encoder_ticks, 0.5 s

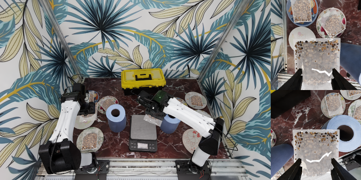R joints 53 101 102 -86 21 77, 253 -74 212, 32 -15 -93, -42 -91 0, 59. L joints 9 78 73 -69 1 0, 280 343 178, 25 3 -97, 13 -99 0, 59. Camera -97 54 880, 62 -1 -78, 0 -100 1
2651,3193,3212,1065,2291,2921,59,2146,2940,2884,1259,2054,2049,59

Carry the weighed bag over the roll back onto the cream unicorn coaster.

2726,3277,3203,1144,2311,2904,45,2264,2989,2763,1471,2105,2181,45
